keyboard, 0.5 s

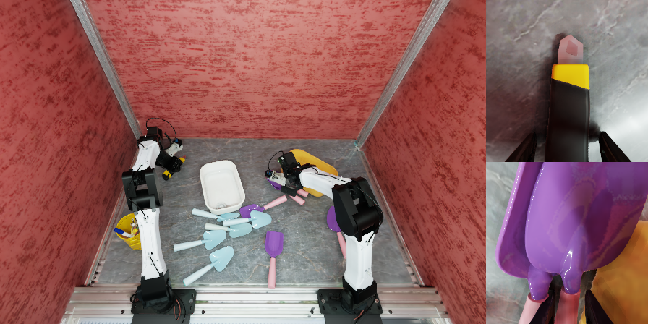R 223 865 570, 9 90 42, 36 -42 83, 24. L -316 872 674, 15 95 26, 89 -1 -46, 56. Camera 887, 1 78 63, 100 -2 0

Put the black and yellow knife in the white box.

R> f1 s1 x24 L> s1 x56
